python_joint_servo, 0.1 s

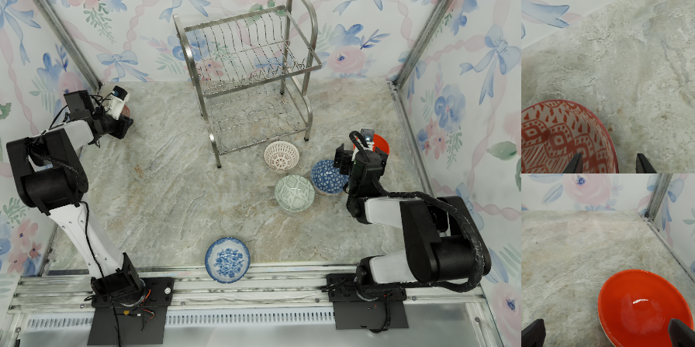R joints 6 83 19 44 20 0, 373 -327 106, 91 -25 -34, -23 -97 12, 93. L joints 19 120 80 -4 22 39, 533 411 66, 73 -16 -66, -40 -89 -22, 38. Camera -105 -19 836, 48 -2 -88, -2 -100 1
right.servo_j([0.100, 1.450, 0.337, 0.765, 0.340, 0.001])
right.gripper.move(0.093)
left.servo_j([0.328, 2.102, 1.388, -0.074, 0.382, 0.673])
left.gripper.move(0.038)

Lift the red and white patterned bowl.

left.servo_j([0.316, 2.125, 1.383, -0.018, 0.359, 0.653])
